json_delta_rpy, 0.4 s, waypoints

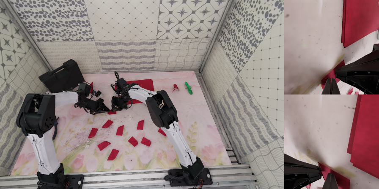R 389 94 15, -9 64 -76, 7 -76 -65, 0. L 386 127 19, 8 -70 -71, 1 -71 70, 3. Camera -106 -68 794, 62 -3 -79, -5 -100 0

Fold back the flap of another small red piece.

{"right": {"position": {"x": -0.3, "y": 0.4, "z": 27.4}, "rotation": {"roll": -0.5, "pitch": -0.5, "yaw": 0.0}}, "left": {"position": {"x": 5.1, "y": -3.2, "z": 32.7}, "rotation": {"roll": -4.0, "pitch": 3.7, "yaw": 3.2}, "grip": 0.17}}
